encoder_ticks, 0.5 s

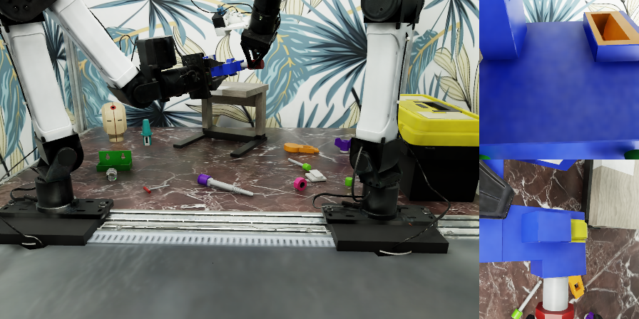R joints 45 90 97 -66 16 -35, 304 -71 281, 53 17 -83, 83 -30 46, 35. L joints -49 82 28 61 -11 -96, 295 10 257, 77 -62 11, 1 18 98, 26. Camera -658 -73 354, 95 4 -32, 4 -100 0
2556,3070,3153,1296,2225,1645,35,1488,2979,2367,2745,1924,952,26

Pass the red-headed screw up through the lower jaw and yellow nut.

2566,3073,3298,1131,2198,1647,42,1488,2979,2367,2745,1926,952,0
